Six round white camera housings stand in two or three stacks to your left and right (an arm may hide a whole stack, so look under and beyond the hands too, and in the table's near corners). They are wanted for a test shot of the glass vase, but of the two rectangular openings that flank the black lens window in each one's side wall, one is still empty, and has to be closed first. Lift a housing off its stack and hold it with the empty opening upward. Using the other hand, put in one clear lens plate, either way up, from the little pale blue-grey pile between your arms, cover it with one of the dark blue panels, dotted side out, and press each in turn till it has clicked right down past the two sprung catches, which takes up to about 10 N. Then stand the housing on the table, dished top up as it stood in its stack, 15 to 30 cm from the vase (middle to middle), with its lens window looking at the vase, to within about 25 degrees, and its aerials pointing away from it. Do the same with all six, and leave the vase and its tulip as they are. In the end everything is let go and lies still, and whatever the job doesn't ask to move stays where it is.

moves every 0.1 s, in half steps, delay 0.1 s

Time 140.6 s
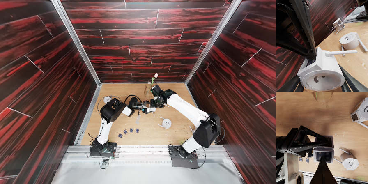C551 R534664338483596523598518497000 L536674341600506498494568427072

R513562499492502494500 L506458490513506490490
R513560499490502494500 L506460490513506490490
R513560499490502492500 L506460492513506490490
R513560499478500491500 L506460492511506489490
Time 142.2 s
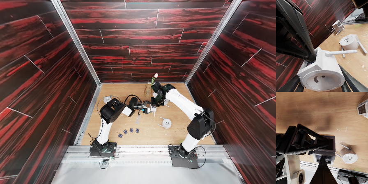C551 R534663337480598506598521497000 L536672340600505496494568427072

R513570501486500488500 L502478501509500493490
R513572501486500488500 L502480501509500493490
R513572501486500488500 L502482501509500493490
R513572501486500488500 L501482503509500493490
R512556498486500488500 L502480501509500493490
R512542496486500488500 L502482501509500493490
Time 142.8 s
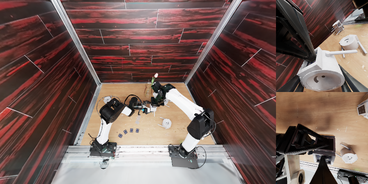C551 R534662337480598505598521497000 L536671340600505496494568427072

R512528492486500488500 L501482503509500493490
R512520492487500488500 L500490504507500494490
R510510491494502483500 L500500506506500496490
R509500489503504477500 L498510506
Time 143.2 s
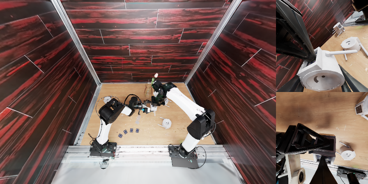C551 R535657336480598505598520497000 L537666339600501494495572431072

R511488489509508473500 L495518507
R511476489514508471500 L496526509494494504490
R512464492518510473500 L497536514490490509490
R514454493520512473500 L496546516485490511490
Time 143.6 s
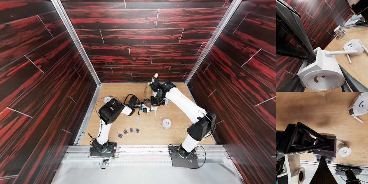C551 R534652334491599512599510497000 L537661338599495491498578438072

R521454487516514483500 L495560517479490515490
R529452482512514492500 L495572517475490520490
R541464474505516498500 L472586525471488538490
R549468466502516501500 L452590532471488555490
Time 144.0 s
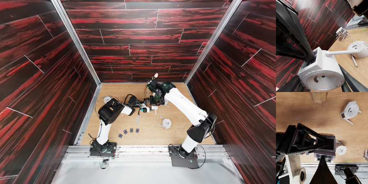C551 R535647333497598519600504494000 L538659337599494490499580441072

R560494458494518498500 L434584534475490567490
R569522453487520495500 L423576531478492571490
R569544453483520493500 L422582522477494573490
R565552457486518498500 L419598512471496577490
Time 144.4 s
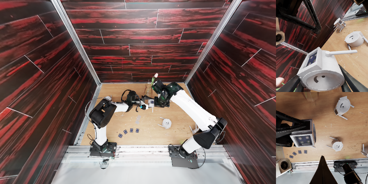C551 R544648327500599515599502486000 L530657345599515498487581443072

R556552463490518503540 L412606505469496580490
R550550467493518506540 L402602501469496582490
R544550471495518507540 L396592496469498580490
R542554472495518507540 L392584488469498580490
